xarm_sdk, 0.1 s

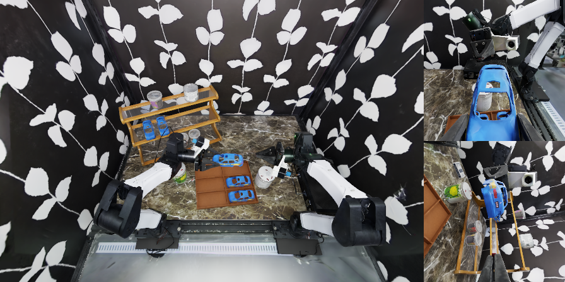R 243 -129 257, 8 99 -9, 26 7 96, 2. L 224 49 252, -9 -99 -5, -99 9 7, 50. Camera -158 75 873, 61 0 -79, 1 -100 1
right.set_servo_cartesian([243.5, -128.9, 257.4, 95.4, -14.6, 174.3])
right.set_gripper_position(22)
left.set_servo_cartesian([223.8, 48.7, 252.0, 127.9, -85.0, -43.0])
left.set_gripper_position(451)

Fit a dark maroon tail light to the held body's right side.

right.set_servo_cartesian([234.0, -96.3, 269.4, 96.1, -3.8, 179.8])
right.set_gripper_position(0)
left.set_servo_cartesian([223.8, 48.6, 252.1, 127.7, -85.0, -42.8])
left.set_gripper_position(63)
